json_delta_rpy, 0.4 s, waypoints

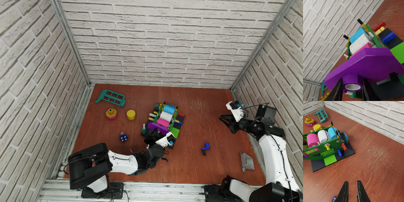R 305 -284 251, 64 54 -54, 64 -76 0, 15. L 262 40 153, 95 -22 -21, -30 -61 -74, 30. Camera -111 93 905, 61 -2 -79, 2 -100 4

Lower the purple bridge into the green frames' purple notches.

{"right": {"position": {"x": 0.2, "y": 0.0, "z": 0.2}, "rotation": {"roll": 0.0, "pitch": -0.1, "yaw": 0.0}, "grip": 0.16}, "left": {"position": {"x": 1.0, "y": -3.3, "z": -7.0}, "rotation": {"roll": -2.0, "pitch": -0.8, "yaw": 0.2}, "grip": 0.20}}
